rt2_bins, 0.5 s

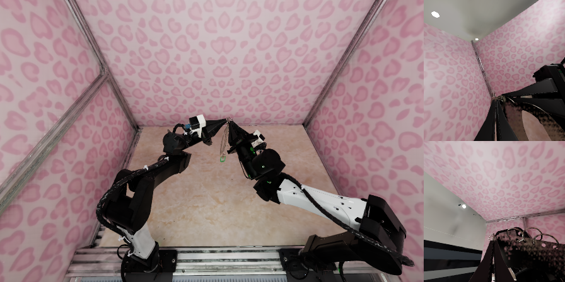R 363 -12 396, 88 37 31, 11 48 -87, 2. L 378 20 396, 19 -89 42, -87 -35 -34, 2. Camera -49 60 800, 64 0 -77, -1 -100 -1

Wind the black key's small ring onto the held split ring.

0 128 129 128 140 133 132 255 128 128 128 125 127 127 255
